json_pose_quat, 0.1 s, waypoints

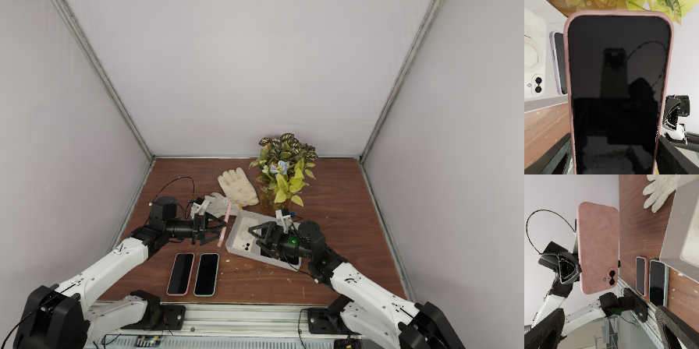R 201 -37 206, 31 93 -22, -1 -23 -97, 85. L 228 85 200, 14 -94 -31, 0 -31 95, 74. Camera -111 -77 880, 65 3 -76, 2 -100 -2
{"right": {"position": [0.201, -0.037, 0.206], "rotation": [0.613, -0.774, 0.102, -0.119], "gripper": 0.085}, "left": {"position": [0.228, 0.085, 0.200], "rotation": [0.584, 0.809, 0.040, 0.058], "gripper": 0.074}}

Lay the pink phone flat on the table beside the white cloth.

{"right": {"position": [0.201, -0.037, 0.156], "rotation": [0.508, -0.848, 0.124, -0.088]}, "left": {"position": [0.237, 0.115, 0.180], "rotation": [0.503, 0.863, 0.021, 0.045], "gripper": 0.033}}
